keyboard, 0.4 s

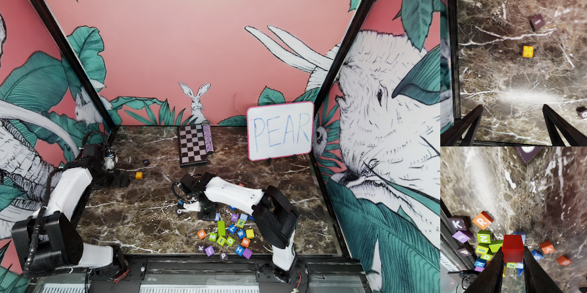R -46 821 302, 1 100 0, 10 0 99, 29. L -436 768 411, -3 96 28, 99 0 10, 93. Camera 895, 0 78 62, 100 0 0

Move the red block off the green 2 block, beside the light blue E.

R> a23 f14 w49 i2 e1 j3 x10
